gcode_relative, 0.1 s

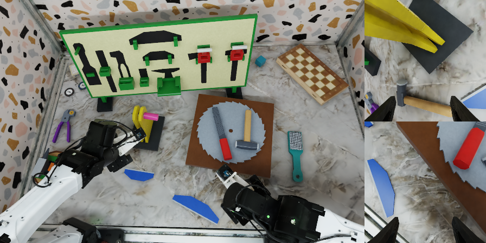R 134 -119 114, 45 28 -85, 66 -75 11, 73. L 279 231 82, 52 -5 -85, -74 -52 -42, 70. Camera -13 -21 860, 44 7 -90, 3 -100 -6

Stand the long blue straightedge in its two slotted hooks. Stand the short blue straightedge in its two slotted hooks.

T1 G91 G1 X-5.7 Y17.0 Z-11.6 A-1.3 B2.1 C4.2 S69.7
T2 G91 G1 X-9.4 Y-8.8 Z-1.7 A3.2 B4.6 C-5.1 S64.2
